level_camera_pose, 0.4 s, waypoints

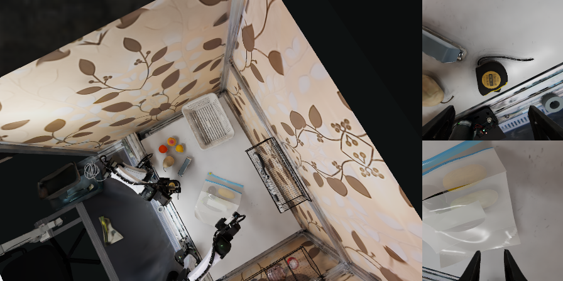R 94 1224 -361, 15 97 19, 76 0 -65, 28. L -276 1277 -170, 18 98 0, -2 1 -100, 90. Camera 1404, 0 99 11, 100 0 0
R523806160515597519576500435028 L431819208518598500498501400090

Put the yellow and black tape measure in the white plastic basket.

R524806160515597519576500435028 L432842207518598502502501400091
